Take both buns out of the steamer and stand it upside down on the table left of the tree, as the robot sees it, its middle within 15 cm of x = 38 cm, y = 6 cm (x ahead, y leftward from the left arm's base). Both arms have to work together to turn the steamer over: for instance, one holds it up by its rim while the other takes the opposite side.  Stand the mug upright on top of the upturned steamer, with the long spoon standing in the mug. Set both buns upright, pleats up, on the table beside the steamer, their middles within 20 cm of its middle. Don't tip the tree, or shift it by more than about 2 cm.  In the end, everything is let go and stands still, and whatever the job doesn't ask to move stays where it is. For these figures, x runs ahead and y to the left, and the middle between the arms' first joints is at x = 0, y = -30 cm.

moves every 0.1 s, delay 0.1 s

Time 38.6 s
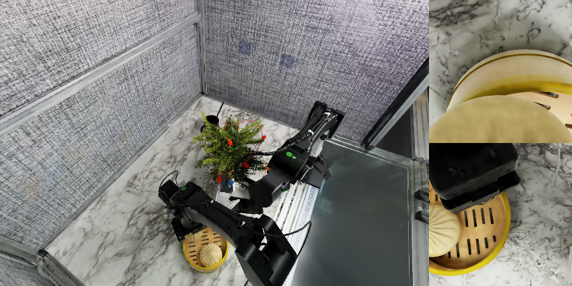C549 R516664323436577498498501600038 L483693313499600500588501548068

L455506501499481499500
L456506500499480499500
L457506500499480498500
L458508499498480498500
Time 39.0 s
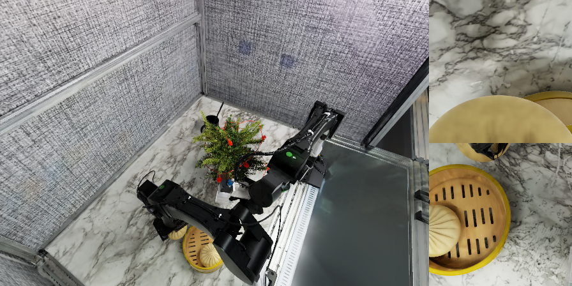C549 R516664323436577498498501600038 L467693314498600501578501563068

L458509499498480497500
L461510498498480497500
L466521497498482497500
L471532496498483496500
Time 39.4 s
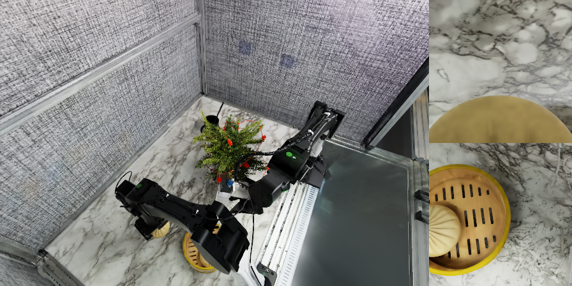C549 R516664323436577498498501600038 L452693315497600501565501576068

L481532496498487496500
L487538498499491497500
L492541499500494499500
L494542500500496500500
